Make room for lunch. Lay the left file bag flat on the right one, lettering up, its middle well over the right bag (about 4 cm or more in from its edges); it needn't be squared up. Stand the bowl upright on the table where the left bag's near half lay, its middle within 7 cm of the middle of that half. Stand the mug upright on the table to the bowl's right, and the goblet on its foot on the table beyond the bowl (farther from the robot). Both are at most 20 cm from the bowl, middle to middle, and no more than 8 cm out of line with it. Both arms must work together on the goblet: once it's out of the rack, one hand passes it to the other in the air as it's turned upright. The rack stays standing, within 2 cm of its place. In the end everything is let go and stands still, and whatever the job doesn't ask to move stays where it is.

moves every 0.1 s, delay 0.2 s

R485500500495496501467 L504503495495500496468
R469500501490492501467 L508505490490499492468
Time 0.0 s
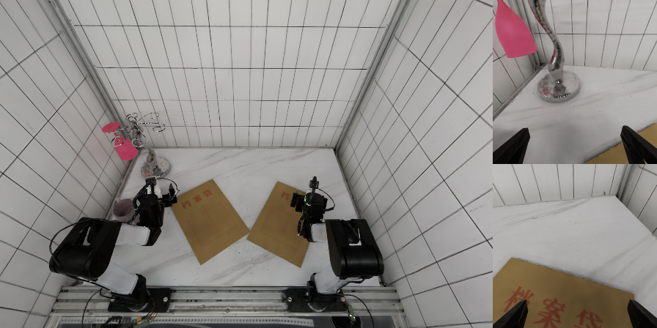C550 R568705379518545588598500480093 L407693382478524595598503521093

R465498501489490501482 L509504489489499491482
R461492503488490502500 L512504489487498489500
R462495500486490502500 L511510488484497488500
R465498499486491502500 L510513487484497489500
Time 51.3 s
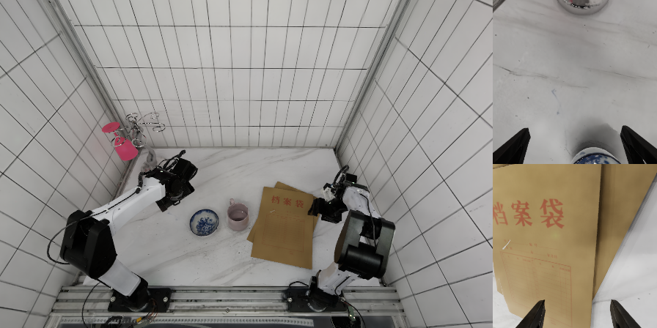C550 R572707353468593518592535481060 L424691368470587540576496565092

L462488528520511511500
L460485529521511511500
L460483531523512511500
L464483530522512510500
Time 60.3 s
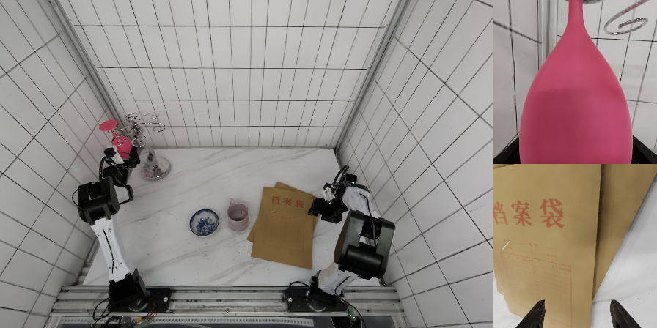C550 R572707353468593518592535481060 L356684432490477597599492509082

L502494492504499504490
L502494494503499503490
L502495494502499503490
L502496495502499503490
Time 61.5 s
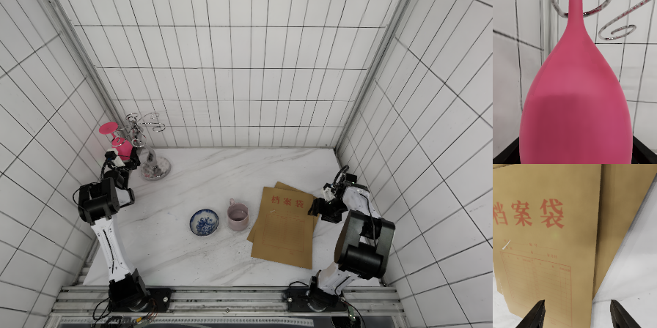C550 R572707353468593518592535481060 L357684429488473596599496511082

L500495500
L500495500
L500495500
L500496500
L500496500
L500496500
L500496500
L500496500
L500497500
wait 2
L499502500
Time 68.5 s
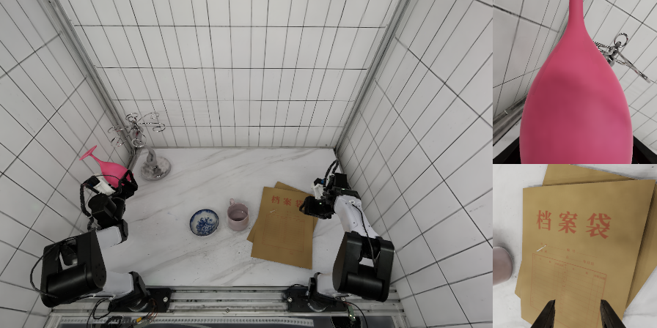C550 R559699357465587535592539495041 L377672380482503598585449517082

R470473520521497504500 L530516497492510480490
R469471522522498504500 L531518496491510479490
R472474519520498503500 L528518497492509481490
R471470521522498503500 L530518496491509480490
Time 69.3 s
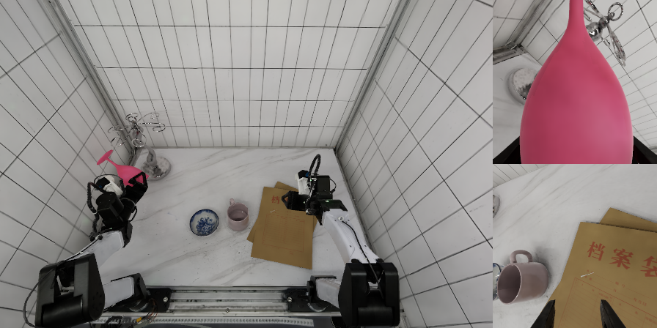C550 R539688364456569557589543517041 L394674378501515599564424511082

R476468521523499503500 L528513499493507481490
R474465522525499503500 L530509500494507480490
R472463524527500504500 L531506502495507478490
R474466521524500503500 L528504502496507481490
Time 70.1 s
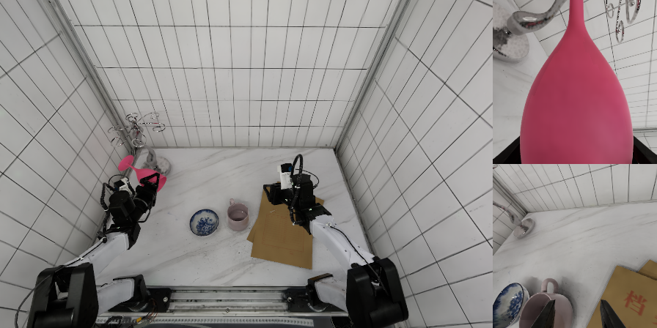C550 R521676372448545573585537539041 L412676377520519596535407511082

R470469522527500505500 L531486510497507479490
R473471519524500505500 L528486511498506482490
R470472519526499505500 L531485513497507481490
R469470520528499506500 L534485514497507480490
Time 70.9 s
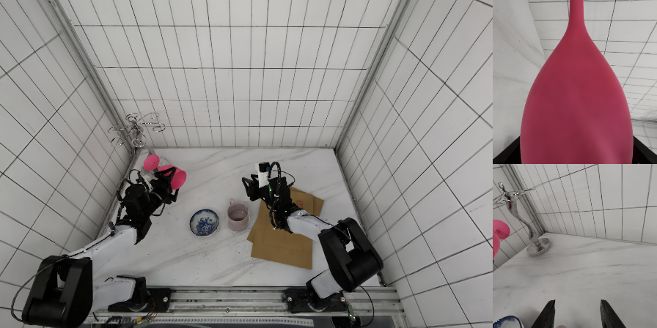C550 R500675381440519578579526555041 L432671379539516591502401516082

R469465517528499507500 L538486525499507485490
R470463516529499507500 L538491528499507486490
R471463514528499507500 L538496529499506488490
R479466510524500507500 L528497524500505490490
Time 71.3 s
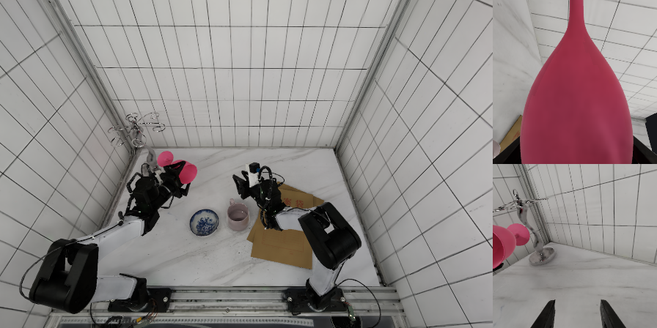C550 R491675386437505577577518562041 L443668384548512587489403520082

R483468508521501507500 L522499521501503493490
R486471506519501506500 L517500520502502495490
R486474506518501506500 L517503520502502497490
R488478505515501505500 L515505518502502497490
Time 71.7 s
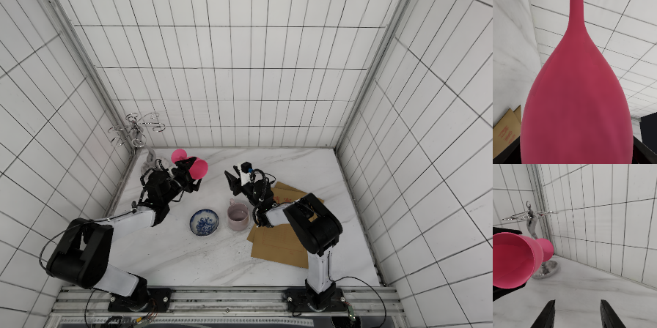C550 R483672389434491575574510566041 L452669390553511584482405524082

R490481503514501504500 L512504516502501498490
R492481502512501504500 L511502514502501498490
R493482502511501504500 L510501513
R494484502510501504500 L509501513
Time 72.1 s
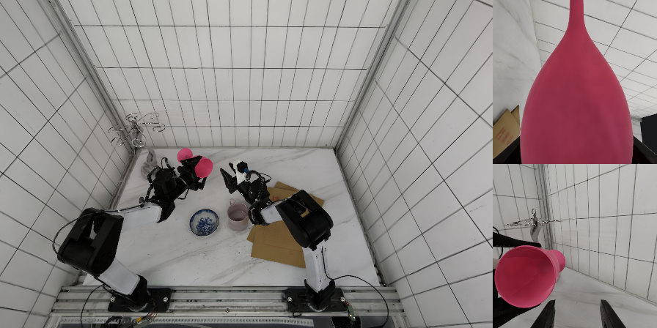C550 R479670391434484573573505568041 L456671393555511583481405525082

R493485502510501504500 L509503513
R493487502510501504500 L509505513501501499490
R494487500508501503500 L507504512
R497487499507501503500 L505502510
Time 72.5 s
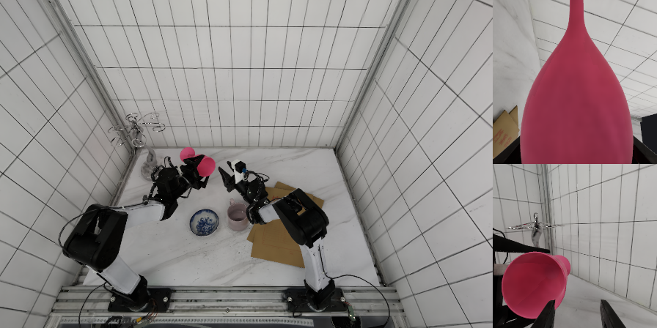C550 R477669392434480572573502568041 L459672395556510582481405525082

R499486499507501503500 L504501508
R499486499506501503500 L504501507
R499486499506501503500 L504501507
R499487500506501503500 L504501507
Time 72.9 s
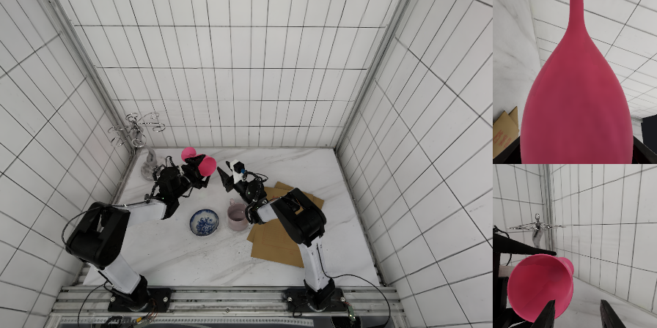C550 R476669392433478571573501568041 L459672396556510582480405525082

R500489500505501503500 L503501505
R500494500503501502500 L502501502
hold
hold
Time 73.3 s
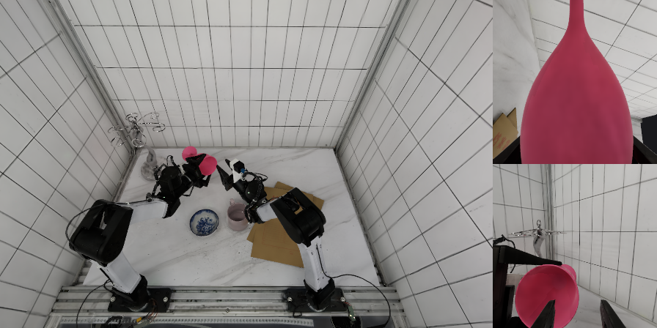C550 R476666392434474570573500568041 L460673398556510582480405525082

hold
hold
hold
hold
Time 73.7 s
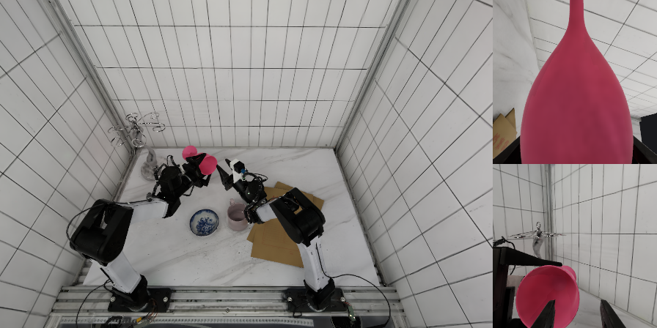C550 R476666392435472571573500568041 L460672398556508582480405524082

R493503508
R486506515
R482508520
R483511518
R486511515498500498500
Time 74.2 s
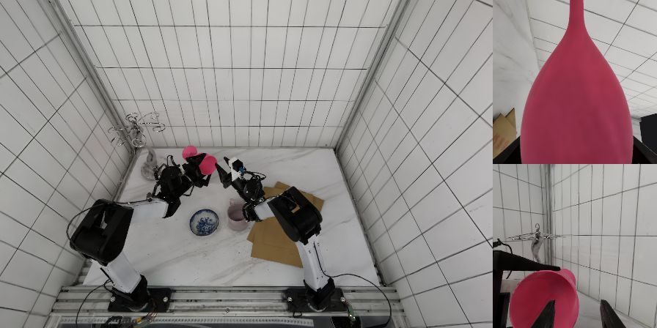C550 R473665395435471570574499568041 L460672398556509582480405524082

R491509510498501498500
R493508508
R493508507498500498500
R493507508
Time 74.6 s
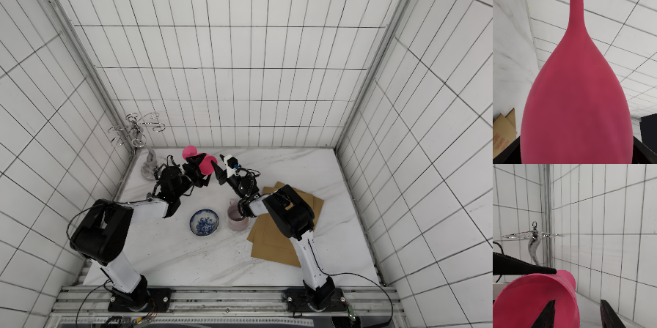C550 R469667400435471570574499568041 L460672398556509582480405524082

R493508508
R493509508498500498500
R493509508498500498500
R493508506498500498500
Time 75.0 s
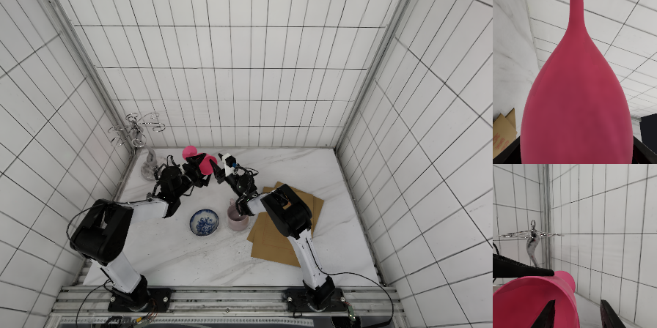C550 R467668402435470570574499567041 L460672398556509582480405524082

R495507504497500498460
R497506502498500498460
R498505501498500499479
R500506502499500497492
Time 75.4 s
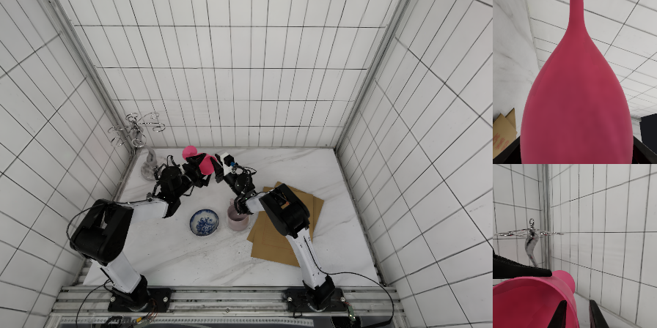C550 R466668403436471571574500567015 L460673398556509583480405524082

R500506502499500497492
R501506503499500497492
R499506502
R499506501
R499506501
R499505501
R500505502
R500505501
R500504501
R500504501
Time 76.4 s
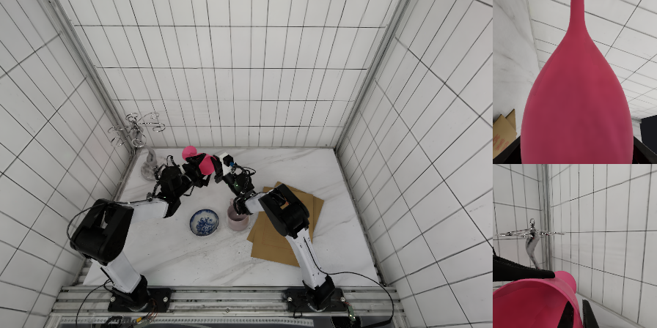C550 R465669403435471571574500567008 L460673398555509583479405524082

R500504501
R500504501 L501498499
R500504501 L501498499
R500504501 L501498499
R500503501 L501498499
R500503501 L501498499
R500503501 L501498499
R501502501 L501498499
L501498499
L501498499
L501498499
L501498499
L501498499
L501498499
L501498499
hold
L501499499501501500514
L501499499501501500512
L501499499501501500511
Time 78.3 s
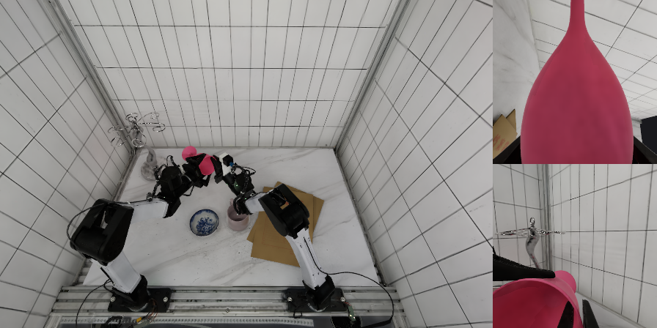C550 R465669403435472571574500568008 L460673398555509583479405524082

R500495498498500505492 L496497503501497498500
R500494497497499507492 L494496505501495498500
R500493497497499508492 L494496505501495497500
R500493497498499507492 L486495492501495497500
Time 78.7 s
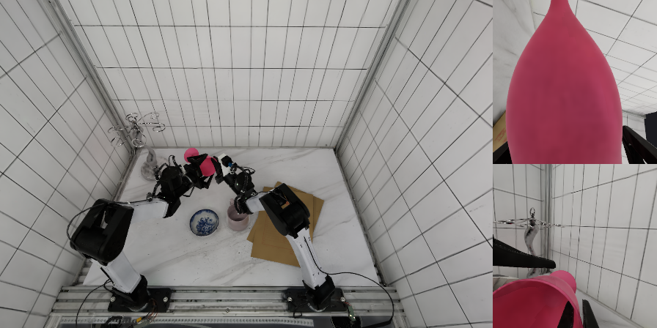C550 R465671404433476570574493567008 L461674397559510580483405525093

R500494497498499506492 L478494479501496498500
R500494497499500505492 L471494469500496499500
R501493497501500504492 L466493469499497499500
R500493497501500503492 L461497473498497500500
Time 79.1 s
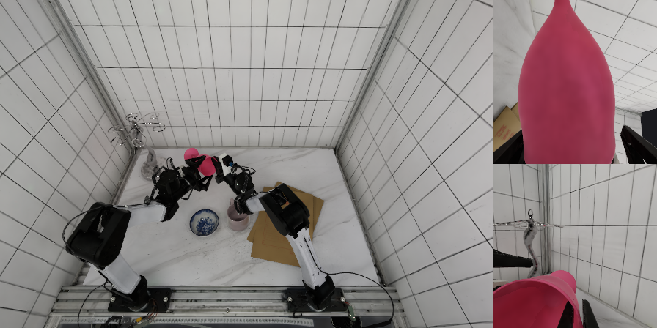C550 R465672404434476571574497567008 L459672392559508580481405524093

R499492497502499502492 L464505477496498501500
R498492496499499498492 L463512483494500501500
R498494495495499494492 L462516489492501502500
R498496494491499491492 L458519493490501502500
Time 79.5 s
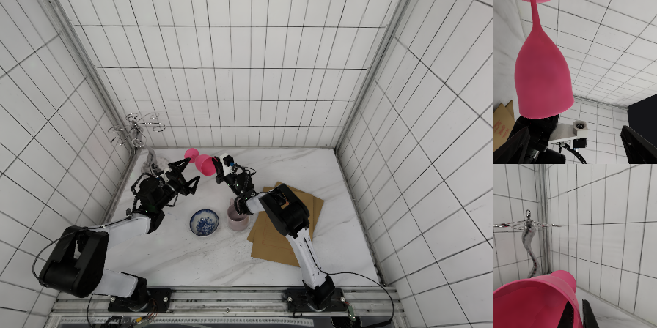C550 R466672404435476572574500567008 L448664383556501583477404516093

R499489493490499489492 L459519492489502502500
R499480493491499489492 L461519491489503502500
R499481493491499489492 L462519491489504502500
R499488493488499486492 L476520493489504501500
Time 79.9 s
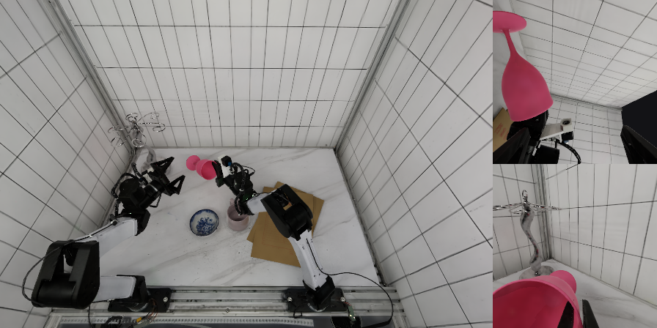C550 R465677403433491574574502567008 L433661382554500584477404514093

R499495492485499483492 L491520495490504500500
R499495492484499481492 L501517497492504500500
R499489493484499481492 L502515498493503500500
R499485492485499481492 L500515500493501500500
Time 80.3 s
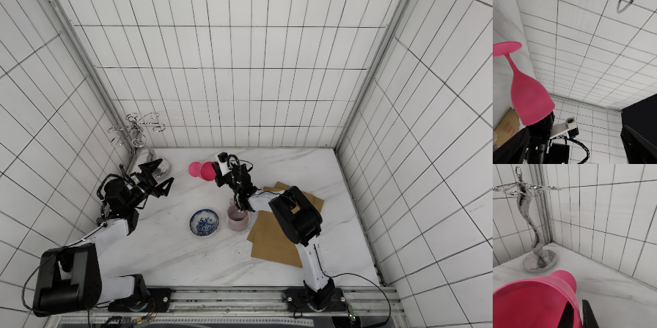C550 R465679401433512573574503567008 L424662380555503584478404517093

R501486491484499481492 L499515501493500500500
R502490489483499480492 L498514501493500500500
R504493487482498480492 L498512501494500500500
R505494486481498480492 L499508501496500500500
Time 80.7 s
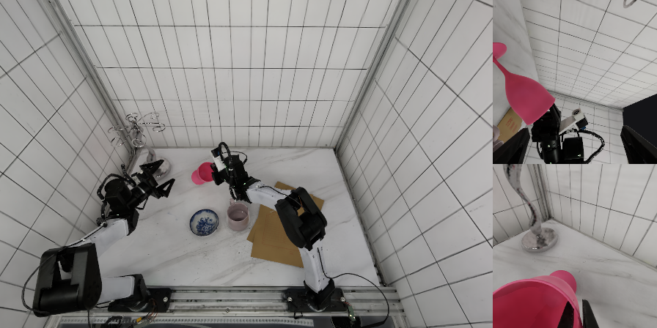C550 R464680401437536569574502567008 L425663380557504582479404520093

R505499485480498479492 L499504502
R505508485479498478492 L499501502
R506519483476498476492 L499500502
R509526481475497475492
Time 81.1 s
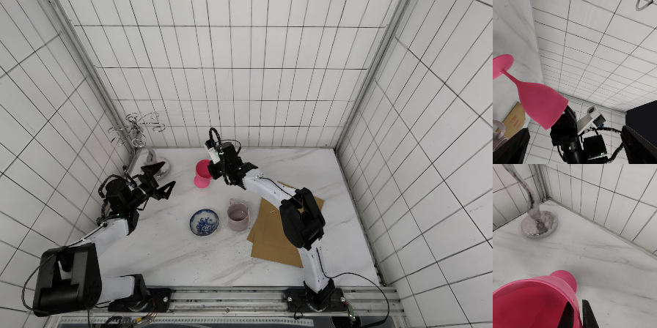C550 R463674400444555562575502566008 L425666380557508582479405524093

R511525479475497476492
R513524479481497481492
R514524479486497486492
R514523480490497490492
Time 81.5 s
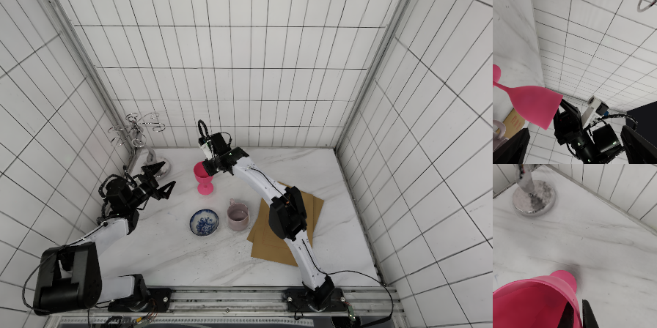C550 R461678399455575549575501566008 L425666380557508582479405524093

R509516487495497494492
R505511492497497496492
R503503494499497498492
R501498496
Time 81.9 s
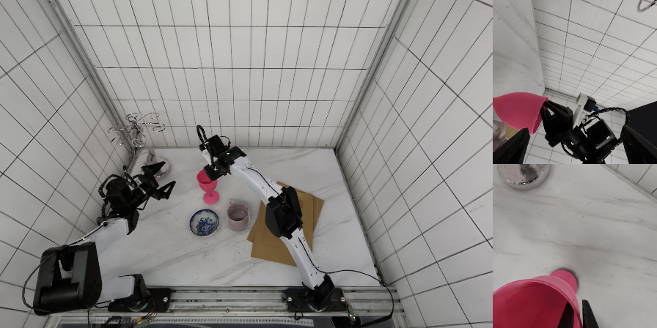C550 R464686395463584540575501566008 L425666380557508582479405524093

R501501496
R502503495
R502503494500497499492
R503503494499497498492
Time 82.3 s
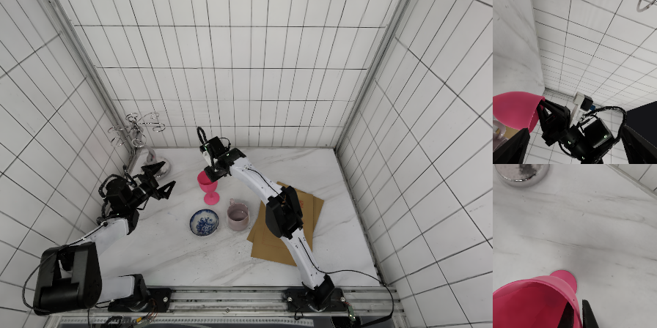C550 R464687396463583541575501566008 L425666380557508582479405524093

R503503494499497498492
R502503494498497498492
R502503494499497498492
R502503494498497498492
